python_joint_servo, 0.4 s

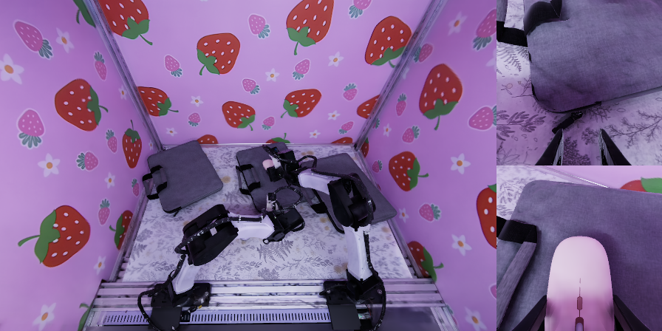R joints 26 124 84 -2 0 0, 517 -61 71, 67 32 -68, 43 -90 0, 58. L joints -64 116 71 -23 -40 -57, 288 -28 45, 70 4 -71, 4 -100 -2, 34. Camera -123 63 879, 64 0 -77, -1 -100 -1
right.servo_j([0.445, 2.158, 1.460, -0.037, 0.001, 0.001])
right.gripper.move(0.058)
left.servo_j([-1.109, 2.027, 1.242, -0.409, -0.701, -0.995])
left.gripper.move(0.034)

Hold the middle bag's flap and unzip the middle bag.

right.servo_j([0.441, 2.191, 1.415, 0.058, -0.004, 0.000])
right.gripper.move(0.052)
left.servo_j([-1.104, 2.077, 1.202, -0.319, -0.695, -0.994])
left.gripper.move(0.033)
